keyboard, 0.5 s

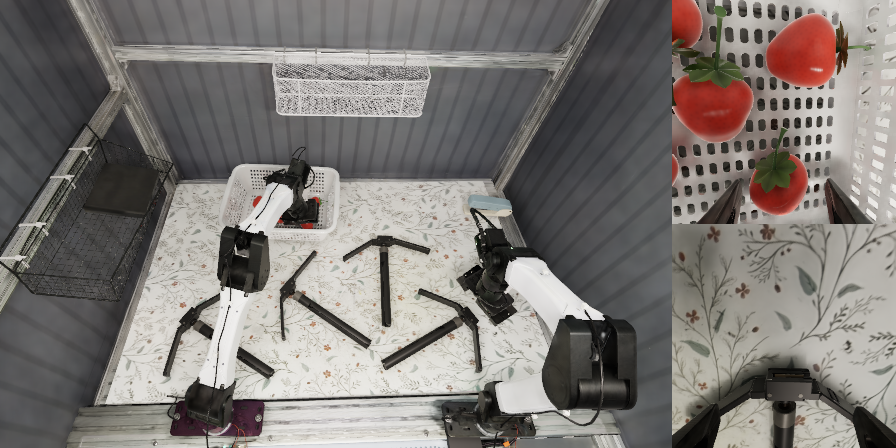R 390 827 375, 15 99 7, 48 -1 -88, 91. L -75 873 669, 19 95 25, 98 -19 -5, 58. Camera 912, 2 80 60, 100 -2 0

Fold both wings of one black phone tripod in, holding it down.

R> r1 e1 L> a8 r99 s20 i9 e5 l1
